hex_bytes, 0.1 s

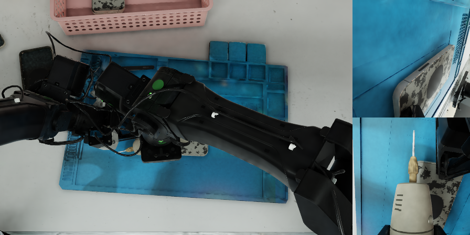R -32 773 215, -6 100 4, -10 -4 99, 35. L -76 838 254, 79 61 -4, 61 -80 -3, 0. Camera 859, 0 95 32, 100 0 0

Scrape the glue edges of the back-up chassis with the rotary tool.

78681881880E7E0847FFF800800800800800800FFF
